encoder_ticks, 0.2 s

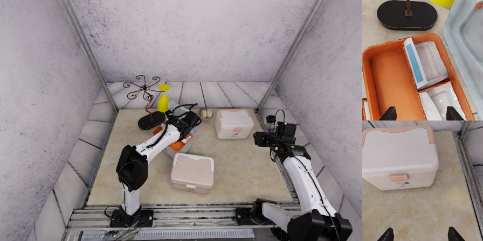R joints -11 62 57 -36 -5 -4, 329 -352 245, 75 -5 -65, -7 -100 0, 58. L joints -40 109 98 -57 -38 -66, 404 104 204, 62 29 -73, 52 -85 11, 50. Camera -121 75 900, 65 -2 -76, -2 -100 1
1928,2759,2695,1643,1993,2001,58,1593,3287,3161,1400,1620,1295,50

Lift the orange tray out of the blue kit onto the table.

1928,2759,2695,1643,1993,2001,59,1576,3423,3338,1168,1556,1066,51
